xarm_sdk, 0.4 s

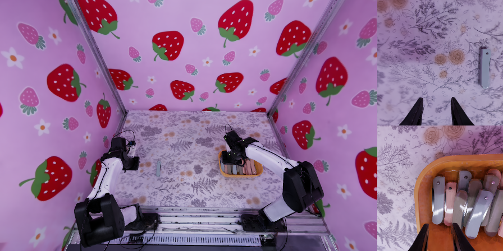R 290 -156 89, 20 13 -97, 0 -99 -13, 29. L 254 357 108, 31 -1 -95, -1 -100 0, 34. Camera -104 52 895, 63 1 -78, 1 -100 0
right.set_servo_cartesian([289.6, -156.4, 88.9, -172.5, -11.5, -1.3])
right.set_gripper_position(267)
left.set_servo_cartesian([253.9, 356.7, 108.1, 179.7, -18.2, -0.3])
left.set_gripper_position(310)

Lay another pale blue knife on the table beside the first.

right.set_servo_cartesian([289.5, -156.4, 88.9, -172.5, -11.5, -1.2])
right.set_gripper_position(265)
left.set_servo_cartesian([260.4, 367.8, 125.9, 179.7, -21.2, -0.2])
left.set_gripper_position(311)
